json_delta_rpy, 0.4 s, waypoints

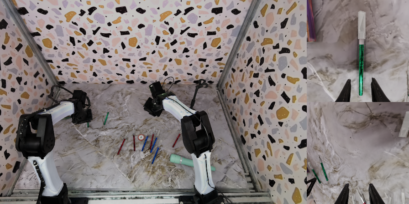R 459 -64 91, 34 40 -85, -35 -79 -51, 30. L 436 300 33, 30 8 -95, 24 -97 0, 30. Camera -136 -75 877, 64 -2 -76, -2 -100 1

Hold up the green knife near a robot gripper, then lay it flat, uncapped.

{"right": {"grip": 0.32}, "left": {"position": {"x": 1.8, "y": -0.8, "z": -20.0}, "rotation": {"roll": 0.0, "pitch": -0.2, "yaw": -0.9}, "grip": 0.30}}
